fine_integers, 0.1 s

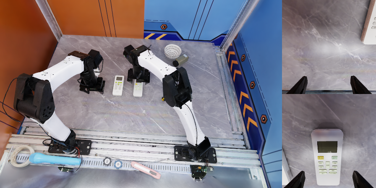R 370 -8 58, 6 -1 -100, 0 -100 1, 75. L 270 217 93, -2 0 -100, 1 -100 0, 70. Camera -162 -40 842, 50 2 -86, 6 -100 1
37027,-805,5815,31346,-70,944,7501,27026,21687,9255,31370,139,-357,6962

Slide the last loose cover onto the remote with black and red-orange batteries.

34979,-2858,9667,31348,-65,1090,7580,26999,21695,9255,31373,139,-374,6980
